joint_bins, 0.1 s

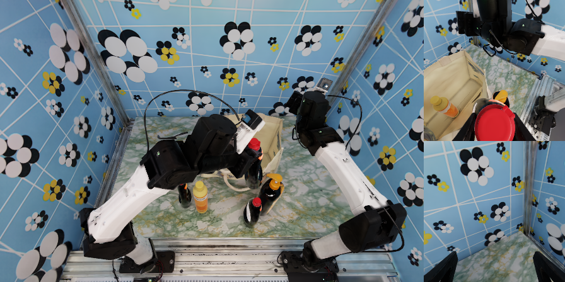R joints 14 87 89 -12 35 18, 473 -293 407, 91 -38 -16, -40 -90 -19, 87. L joints -63 89 125 -63 -4 -7, 197 -44 463, 47 -75 -47, -82 -56 8, 39. Camera -112 63 898, 62 0 -79, 0 -100 0

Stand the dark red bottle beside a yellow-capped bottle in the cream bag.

128 128 128 128 128 128 243 133 137 140 129 128 129 0
